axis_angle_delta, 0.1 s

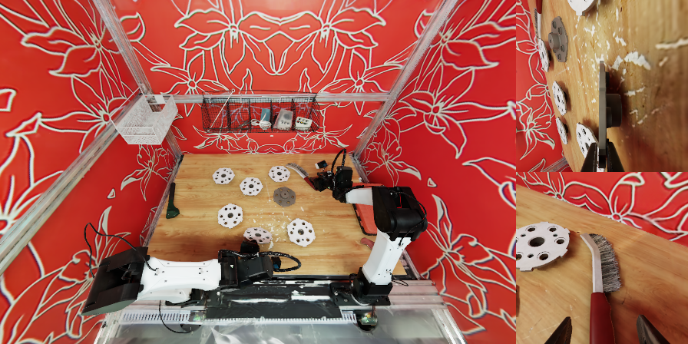R 507 -236 76, 77 41 -48, 50 -86 7, 57. L 159 85 83, 75 -20 -63, -61 14 -78, 6. Camera -60 64 791, 64 1 -76, 0 -100 -1

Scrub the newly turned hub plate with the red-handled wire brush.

right position: 0.3 0.4 -1.4; rotation: 0.48 0.79 0.38 4.4; gripper: 5.6
left position: 0.7 1.0 -0.3; rotation: 0.21 -0.81 0.55 4.5; gripper: 0.0
